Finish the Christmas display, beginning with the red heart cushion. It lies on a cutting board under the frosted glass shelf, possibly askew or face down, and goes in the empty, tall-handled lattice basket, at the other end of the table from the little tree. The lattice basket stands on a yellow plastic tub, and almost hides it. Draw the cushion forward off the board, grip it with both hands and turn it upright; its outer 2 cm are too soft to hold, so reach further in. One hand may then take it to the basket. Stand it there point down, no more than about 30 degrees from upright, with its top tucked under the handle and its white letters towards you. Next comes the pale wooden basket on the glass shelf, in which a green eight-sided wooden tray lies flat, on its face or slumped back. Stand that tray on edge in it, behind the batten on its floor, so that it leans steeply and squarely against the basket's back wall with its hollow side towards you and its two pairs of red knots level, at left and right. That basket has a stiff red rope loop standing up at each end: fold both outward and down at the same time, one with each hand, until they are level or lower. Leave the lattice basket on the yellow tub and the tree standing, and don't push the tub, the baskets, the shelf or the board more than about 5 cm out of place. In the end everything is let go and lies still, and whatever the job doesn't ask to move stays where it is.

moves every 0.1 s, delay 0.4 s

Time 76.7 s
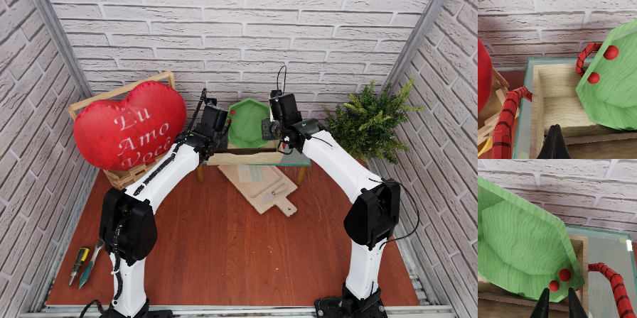C551 R536659416486562577598500518019 L489664411502559581600498498000

R495469514522480497505
R495470513521480497500
R491479513516484498500
R489486513512489499500
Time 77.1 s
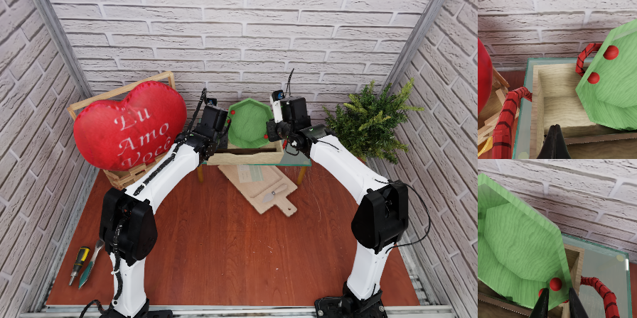C551 R539657419477554581594492532021 L489664411502559581600498498000

R487495512508493499500
R489500511504496500500
R490505512502498500500
R491507513
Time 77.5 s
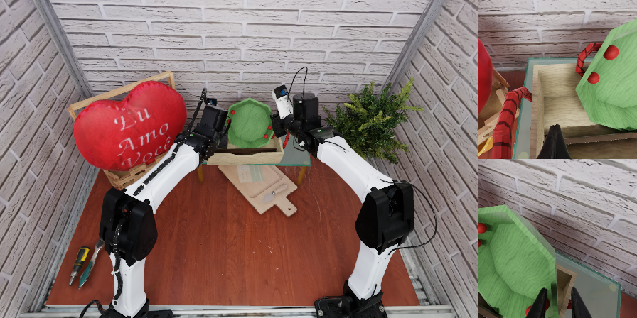C551 R539652423465542584588484544024 L489664411502559581600498498000

R491507514
R490507514
R490507514
R491506512
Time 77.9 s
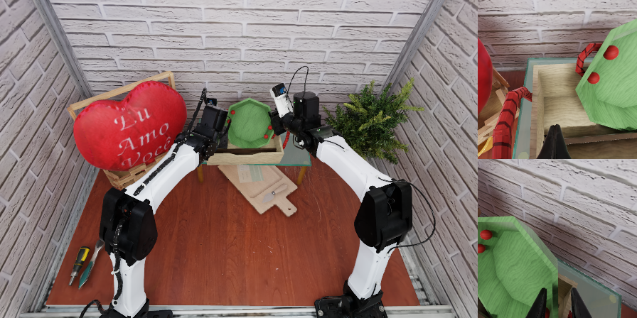C551 R538650425462539584587482547024 L489664411502559581600498498000

R492504510
R493503508
R493502508
R494502507
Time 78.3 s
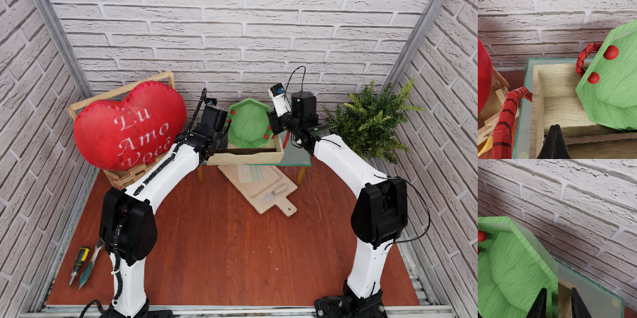C551 R537652427463539584587482547024 L489664411502559581600498498000

R494502507
R495503506
R497502504
R498500502
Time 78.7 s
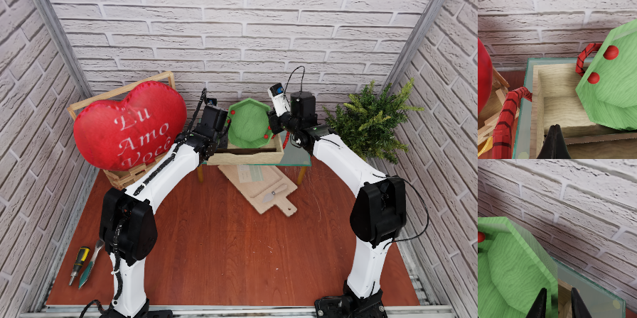C551 R536652428462539584587482547024 L489664411502559581600498498000

R499498500
hold
hold
hold
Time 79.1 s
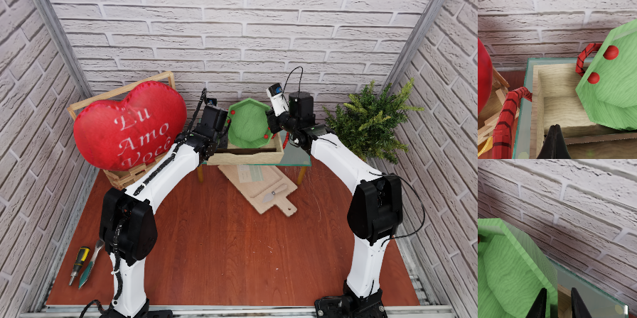C551 R536653430462538584587482547024 L489664411502559581600498498000

hold
R498500498500500500495
R497501498500500500495
R497501498500500500478
R497501498500500500481
R499501498500500500495
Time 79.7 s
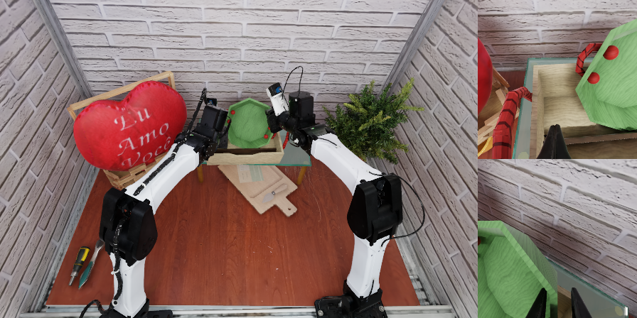C551 R536653430462537585586482547023 L489664411502559581600498498000

R501501499500501500495
R501501499500501500495
R497494502501498496495
R492487505502494492495
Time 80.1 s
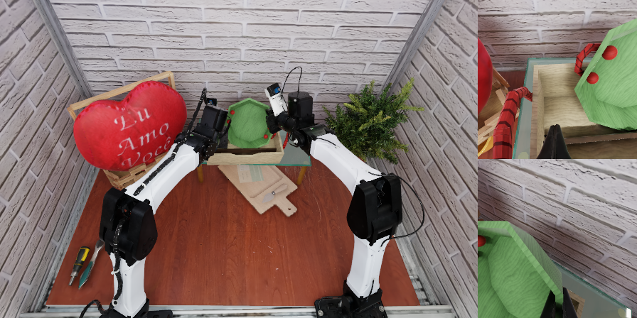C551 R534653429460537584586482548006 L489664411502559581600498498000

R488483507503491489495
R484482507504488488495
R484487505504487488495
R484490503503487489495
R485494502503488490495
R488497499501491493495
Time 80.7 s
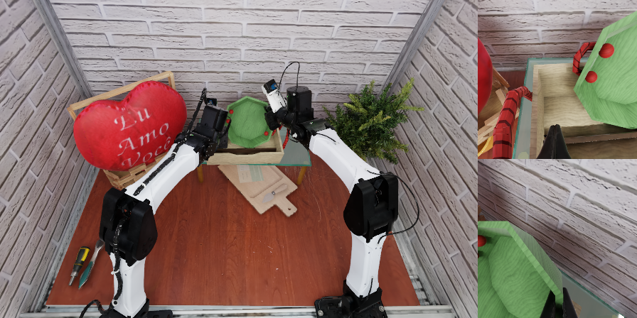C551 R532650431459539582581475552006 L489664411502559581600498498000

R489499498501491494495
R488499499501491494495
R487496500502490494495
R486493500502490494495
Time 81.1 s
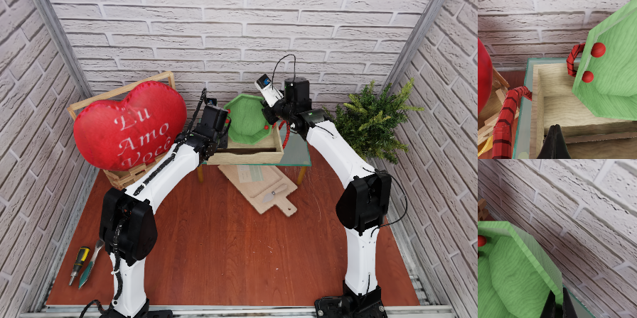C551 R529646433455541580572464559006 L489664411502559581600498498000

R489495498502492496495
R492497497501494498495
R494499496500496499495
R495498497500497500495
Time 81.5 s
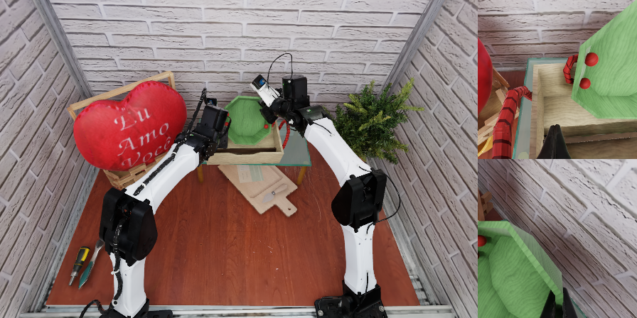C551 R527647434453543577566459563006 L489664411502559581600498498000

R494497497500497501495
R494495497500497502495
R495495498500498502495
R496495498
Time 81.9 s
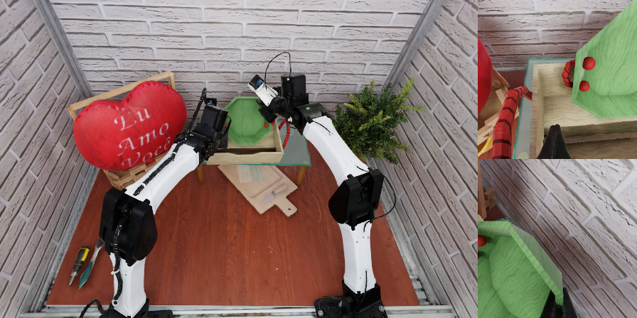C551 R526647434452544576562456565006 L489664411502559581600498498000

R498496499
R500498500
hold
hold
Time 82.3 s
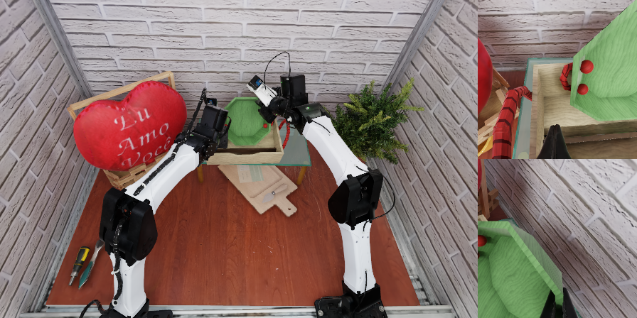C551 R525646434450544575561456567006 L489664411502559581600498498000

hold
hold
hold
R501506504498499500495
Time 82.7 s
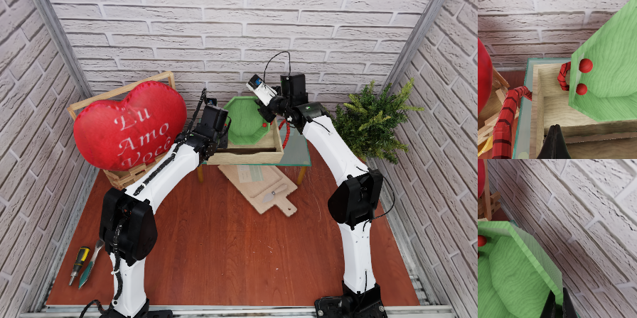C551 R524645433449544574560457567006 L489664411502559581600498498000

R500509506496499500495
R500510506495498499495
R500512504495499499495
R503513502495499499495
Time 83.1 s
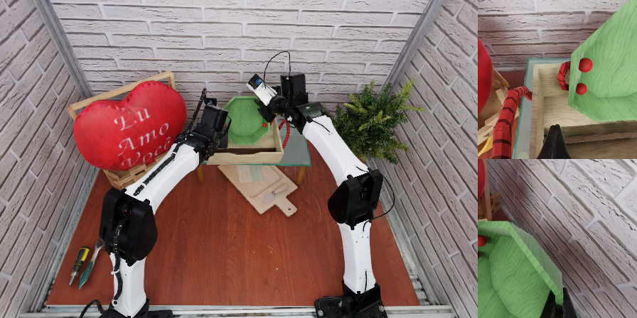C551 R524646434449544574561457567006 L489664411502559581600498498000

R504512502495499499495
R504508502497499499495
R505507503
R505510502498500499495
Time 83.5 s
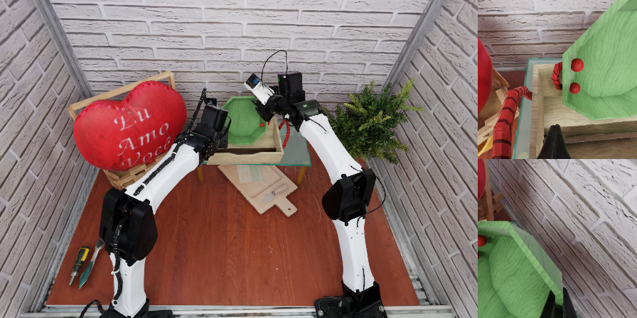C551 R522648435448546572559459569006 L489664411502559581600498498000

R505510502
R505510502
R505510502
R505510502
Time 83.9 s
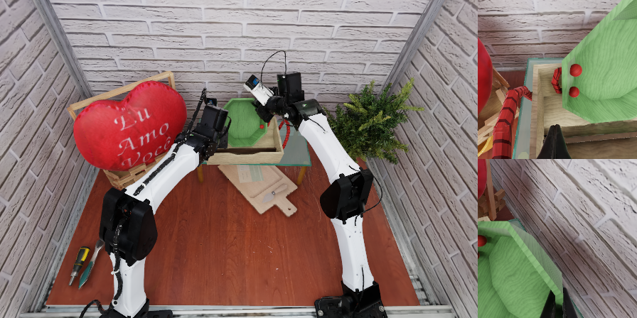C551 R522649436447548570559461571006 L489664411502559581600498498000

R505510502
R505510502
R504510501
R504507501
R504507501498501498495
R504507501498501498495
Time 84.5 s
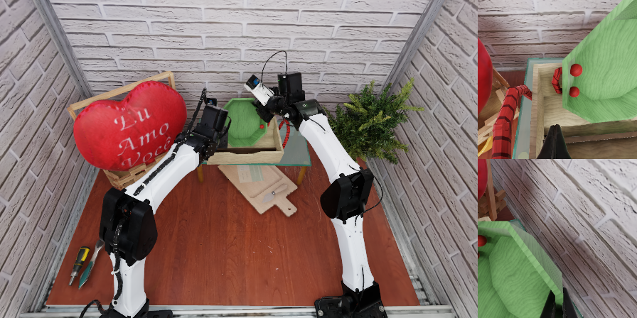C551 R522650436446547570558461571006 L489664411502559581600498498000

R504507501498501498495
R504507500498501498495
R504507500
R503506500
R503507500
R503506500
R503505501
R503505501
R503504502
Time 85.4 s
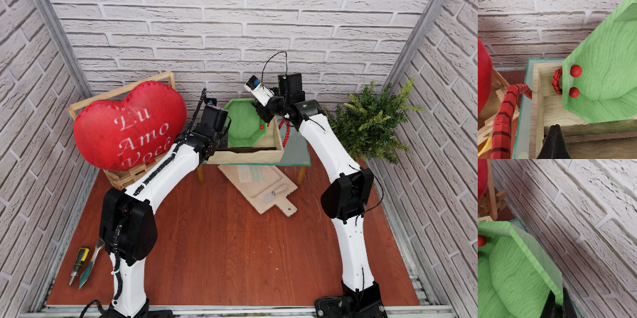C551 R522650436446547569558462572006 L489664411502559581600498498000

R502504502
R502504503
R502504503
R502503503
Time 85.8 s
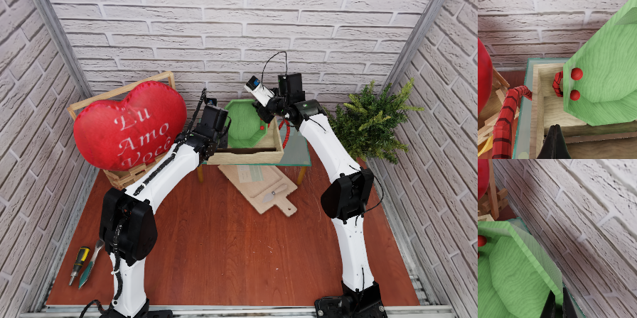C551 R522651435446549569558462572006 L489664411502559581600498498000

R502504502
R502503502
R502503502
R502503502
R502503502
R502503502
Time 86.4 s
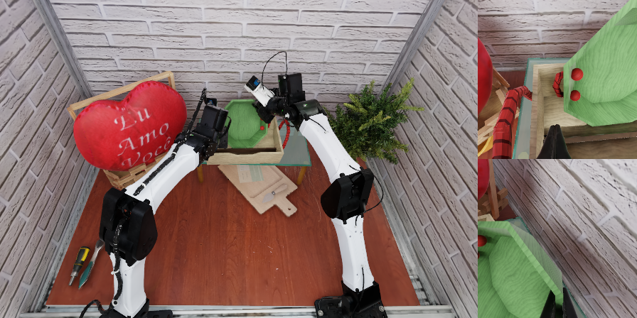C551 R522651435446549568558463572006 L489664411502559581600498498000

R501503502
R502503502500501500514
R501503502500501500506
R501502502
R490488495502498503500
R487479492503497504500
R488479492504497504500
R491479494504498504500
R492480494504498504527
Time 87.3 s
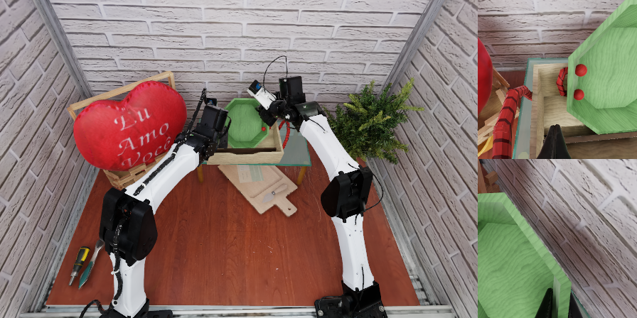C551 R526657438450553569559462571012 L489664411502559581600498498000

R494480495503498503527
R495483494502498503515
R497484494502499502500
R498486495
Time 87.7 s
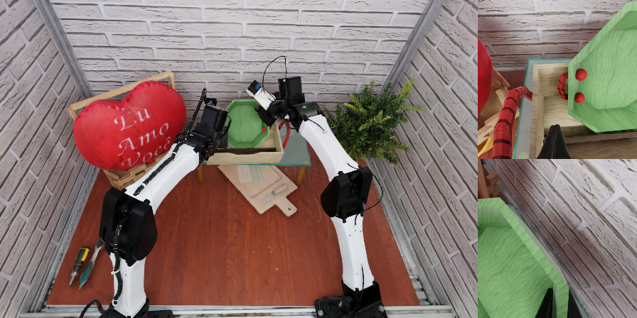C551 R525657438450552569559462571018 L489664411502559581600498498000

R499490496
R499495498
hold
hold
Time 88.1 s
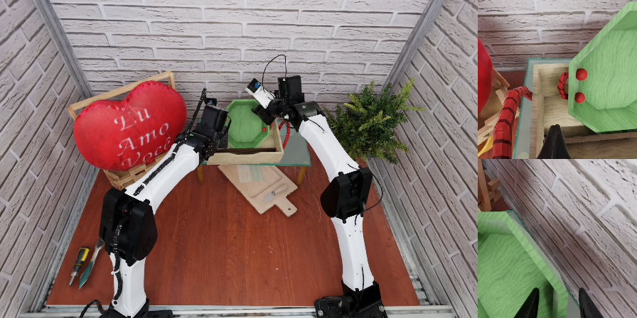C551 R524654437449550570559462571039 L489664411502559581600498498000

R499502500
R500503500
R500504500
R500505500
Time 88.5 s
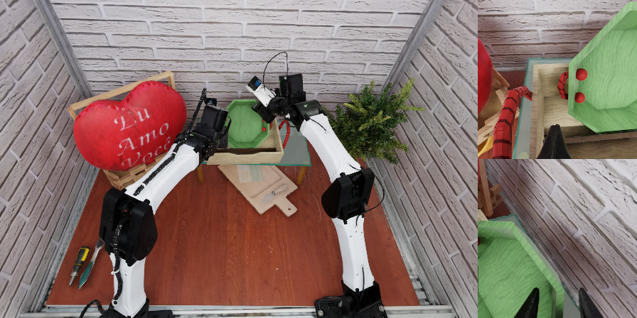C551 R524651437448549570559461571039 L489664411502559581600498498000

R500505501
R500504501
R500504501
R500504501
R500503501
R500503501
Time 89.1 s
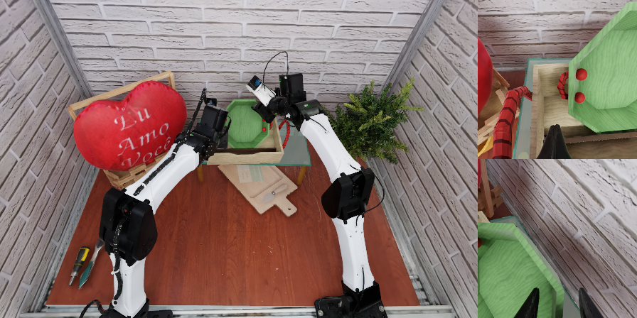C551 R524651436448549570559462571039 L489664411502559581600498498000

R501506502500500500482
R503507502500500500482
R503508502500500500470
R503503501500500500479
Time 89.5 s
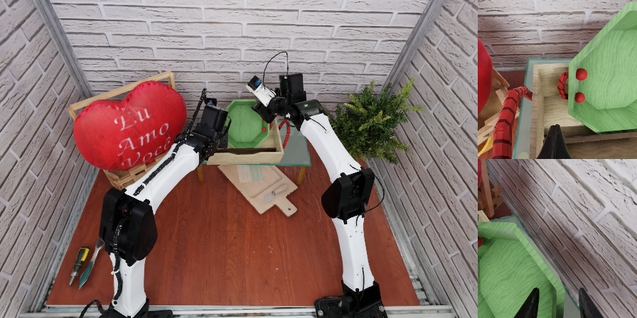C551 R524651436448549570559462571039 L489664411502559581600498498000

R502500499500499500493
R506505503500502497495
R505506503500502497495
R505506503500502497495
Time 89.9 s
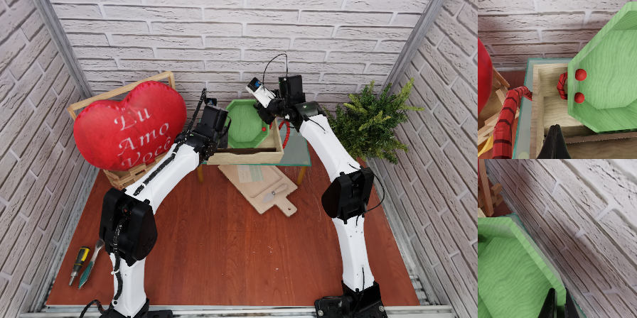C551 R523652436446549569559463572007 L489664411502559581600498498000

R506500500503501499495
R505495498505501501495
R504492496507500502495
R503489496508500503495
R503490497508500504495
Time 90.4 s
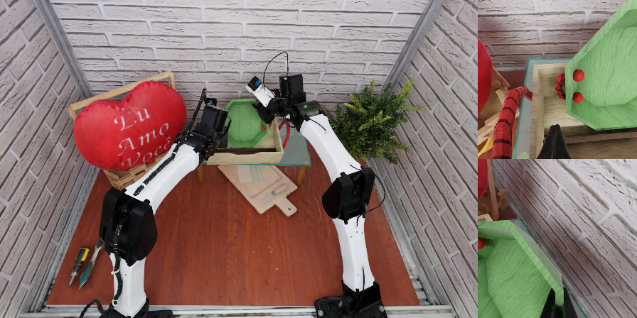C551 R523651436445548568559464572006 L489664411502559581600498498000

R502490499508500504495
R501491500506500504495
R501491502505500503495
R501491502504500503495
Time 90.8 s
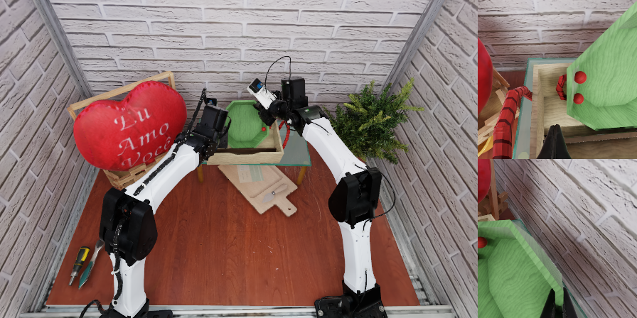C551 R524651434444544570559462571006 L489664411502559581600498498000

R501492502503500502495
R501492501503500502495
R502492501
R502492501
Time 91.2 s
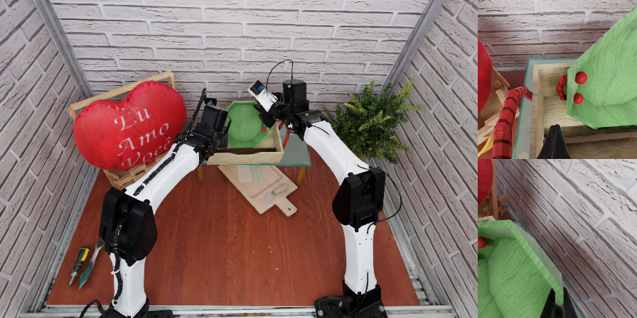C551 R524651433443541572560461570006 L489664411502559581600498498000

R502492500
R502492500
R502493500
R501493500
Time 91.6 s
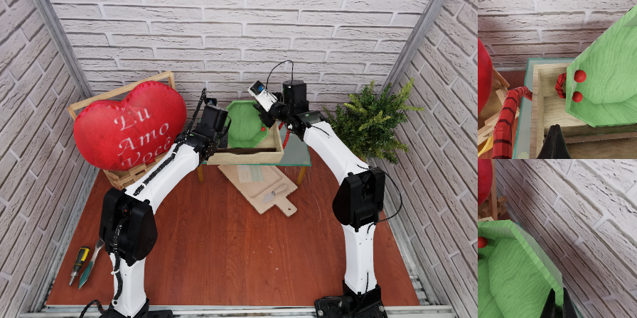C551 R524651434443539572560460569006 L489664411502559581600498498000

R501493499
R500493499
R499493499
R499493499
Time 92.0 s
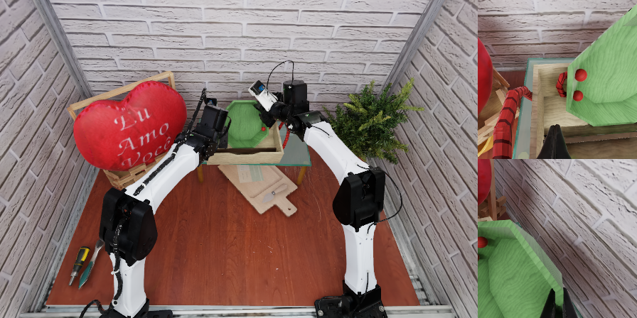C551 R524651434443539572560460569006 L489664411502559581600498498000

R499494499
R499494499
R499495499
R499496499
R499498500
R499499500
hold
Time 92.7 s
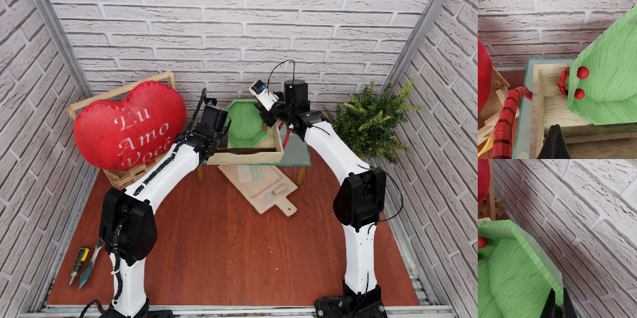C551 R524650434443538573561460569006 L489664411502559581600498498000

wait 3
R499501501
R499503501
R499503501
R499503501
R499504501
R499504501
R499504501499500500514
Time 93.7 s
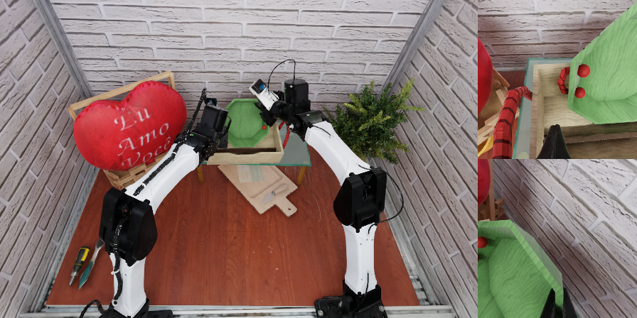C551 R524649434443537573561459568006 L489664411502559581600498498000

R499504501499500500506
R499505500
R499508499
R500509499497500499500
R500509499496500499500
